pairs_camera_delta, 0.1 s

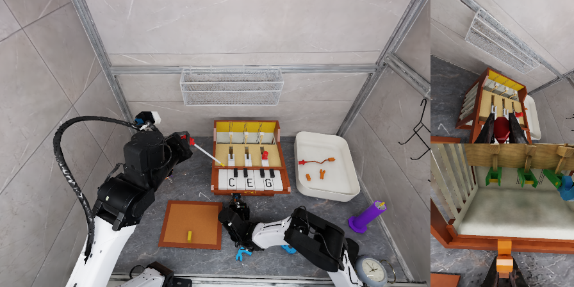R 88 242 907, 3 -48 88, 100 -3 -6, 12. L -88 -18 576, 28 -51 81, 77 -38 -51, 17. Camera 877, -2 -68 -73

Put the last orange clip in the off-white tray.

R: position x=+36 y=-11 z=-16 rotation rx=+0.2 ry=-3.4 rz=+5.3 grip=-12 | L: position x=+0 y=+0 z=+0 grip=-17
